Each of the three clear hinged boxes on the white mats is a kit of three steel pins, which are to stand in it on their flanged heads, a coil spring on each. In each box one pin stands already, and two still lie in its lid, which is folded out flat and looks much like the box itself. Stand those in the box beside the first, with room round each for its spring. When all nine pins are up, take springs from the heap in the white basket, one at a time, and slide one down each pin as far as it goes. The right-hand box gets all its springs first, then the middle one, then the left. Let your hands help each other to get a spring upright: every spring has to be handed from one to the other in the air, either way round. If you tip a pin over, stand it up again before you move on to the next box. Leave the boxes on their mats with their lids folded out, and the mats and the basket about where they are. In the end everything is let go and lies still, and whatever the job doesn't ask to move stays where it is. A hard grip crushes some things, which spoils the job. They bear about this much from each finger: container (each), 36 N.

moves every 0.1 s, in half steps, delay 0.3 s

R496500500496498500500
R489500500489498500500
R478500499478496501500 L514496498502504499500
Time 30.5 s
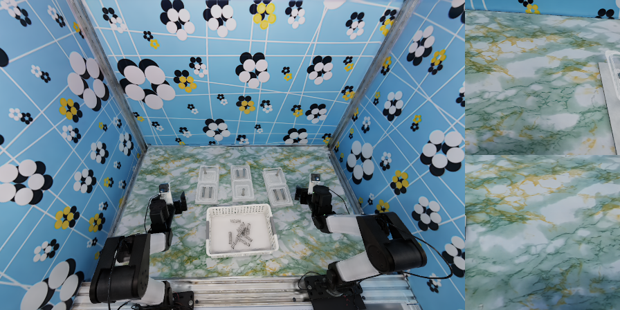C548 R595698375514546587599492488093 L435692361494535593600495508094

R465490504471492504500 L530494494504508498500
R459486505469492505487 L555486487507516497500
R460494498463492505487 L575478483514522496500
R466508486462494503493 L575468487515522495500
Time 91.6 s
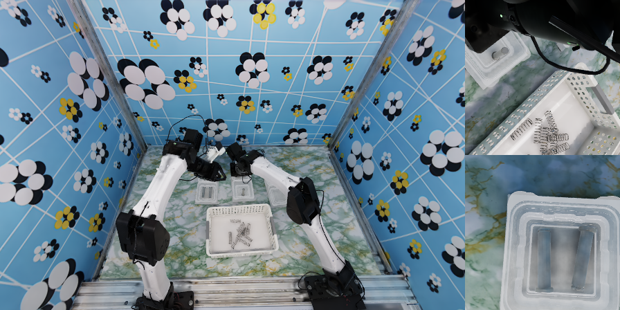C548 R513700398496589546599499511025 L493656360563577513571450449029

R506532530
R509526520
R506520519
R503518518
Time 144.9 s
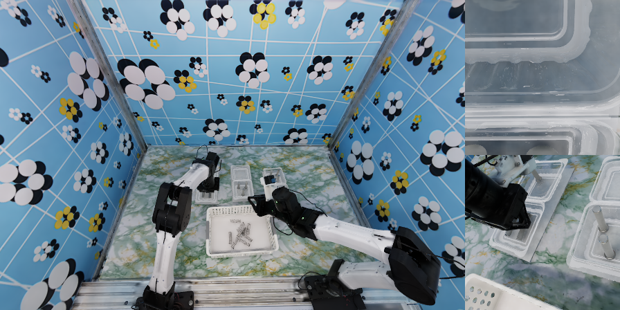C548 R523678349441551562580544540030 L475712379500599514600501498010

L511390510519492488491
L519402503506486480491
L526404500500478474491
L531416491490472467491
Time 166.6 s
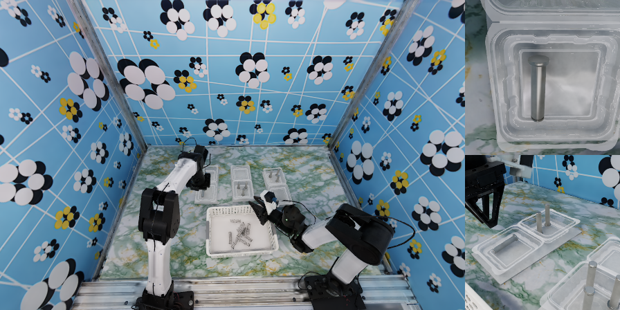C548 R525685351429513569570504571030 L466698372502599510600498500027

R493444494515496515500 L498500520506504504500
R493444494515496515500 L498500516506502504500
R493450494514496513500 L498500512
R496460495511496510500 L501500506
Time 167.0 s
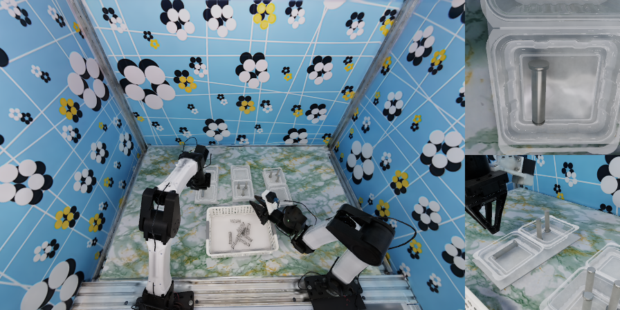C548 R525683351429510569570504571030 L466697373501599512600499499027

R497478497507498506500
R497490499
hold
hold
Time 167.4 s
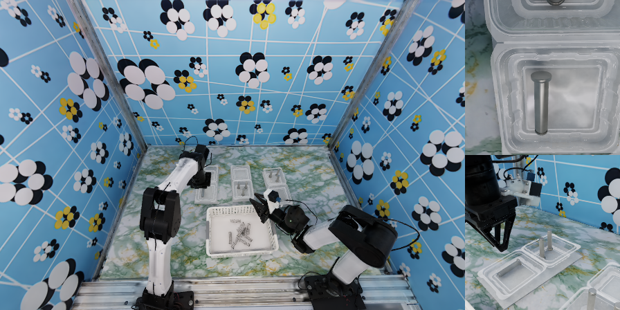C548 R524678351428503569569503572030 L466697375499599514600501499027

hold
L498510505
L498520512
L496538521
L494546527
L493542525
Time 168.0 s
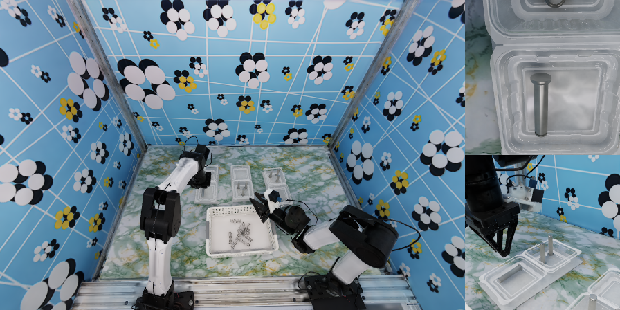C548 R524677351427501569569503573030 L466698375499599514600501499027

L495534519
L494526516
L493524514
L492526508
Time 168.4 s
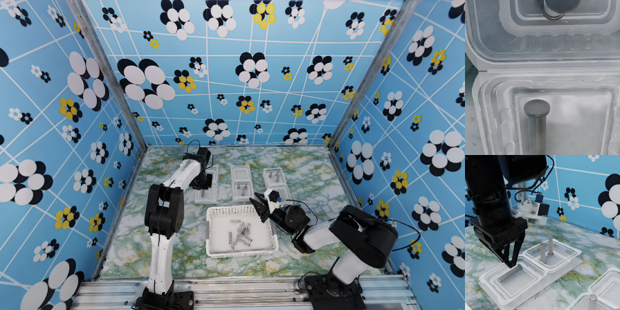C548 R524677351427501569569503573030 L467706378499599512600501498027

L490528502
L490528498
L489528494
L488528492
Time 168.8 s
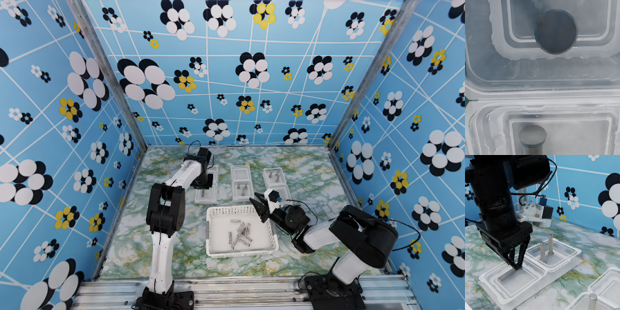C548 R524677351427502569569503573030 L467708380500599515600501497027

L489528490
L489524490
L488522488
L488518488
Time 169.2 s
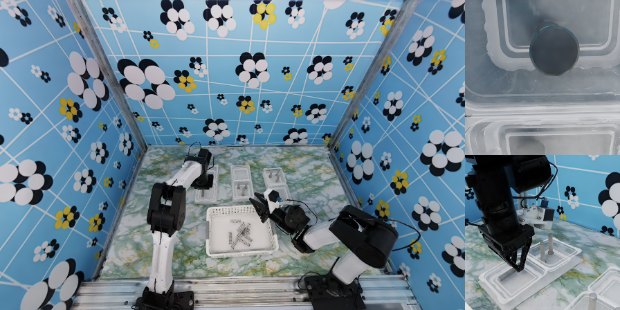C548 R524677351427502569569503573030 L467710381500599516600501497027

L488518488
L488516488
L488516488
L489512490
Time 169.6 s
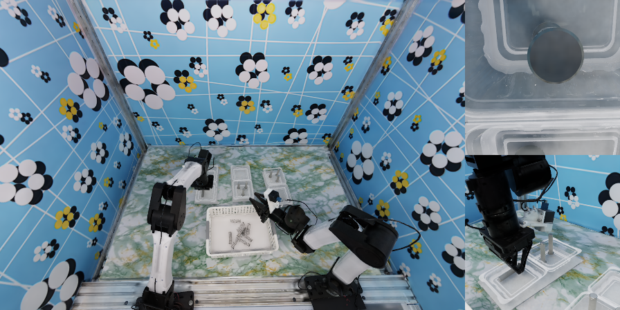C548 R524677351427502569569503573030 L467711381500599516600501497027

L491506495
L497502497
hold
hold
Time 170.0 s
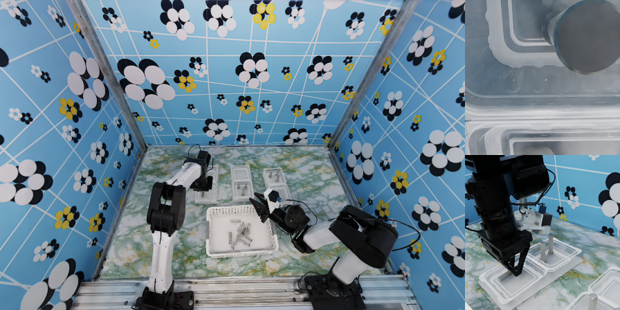C548 R524677351427502569569503573030 L466713380499599514600501498027

hold
hold
L502500499500500500474
L502500499500500500474
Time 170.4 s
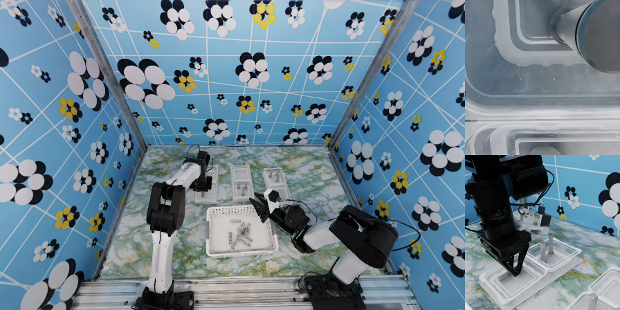C548 R524677351427502569569503573030 L465713380499599514600501498027

L502500499500500500490
L503500501502500499491
L501500502502500499491
L501492502
